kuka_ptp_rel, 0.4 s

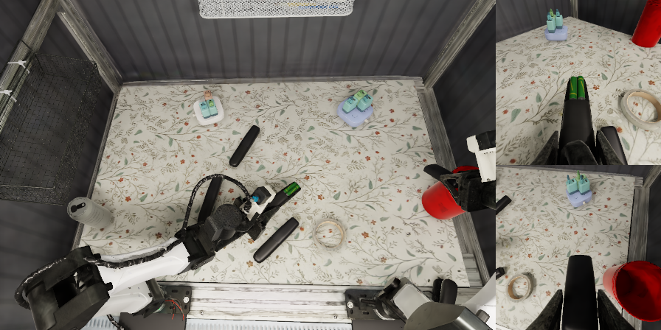R joints -45 70 75 -72 -37 -47, 251 -406 259, 64 21 -74, 22 -97 -9, 32. L joints -55 80 27 29 -5 -2, 232 -10 124, 58 -71 -41, -77 -63 0, 33. Camera -1 -3 868, 42 7 -90, 2 -100 -6

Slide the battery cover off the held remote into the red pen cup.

R: PTP_REL {A1 -0.11, A2 2.78, A3 2.89, A4 3.03, A5 7.57, A6 6.86}
R: GRIP(0.0)
L: PTP_REL {A1 -0.18, A2 0.12, A3 0.17, A4 0.36, A5 -0.47, A6 -0.12}
L: GRIP(0.0)
